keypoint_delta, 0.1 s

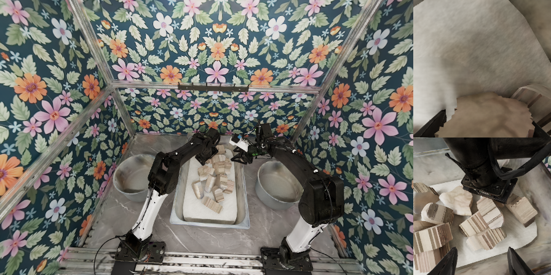R 150 651 501, -69 67 25, 33 -2 94, 53. L 17 787 582, 9 95 31, 72 -28 64, 76. Camera 865, 1 72 69, 100 -1 0

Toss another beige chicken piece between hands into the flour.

R500500500498500495501500504 L501493500491502494511496512
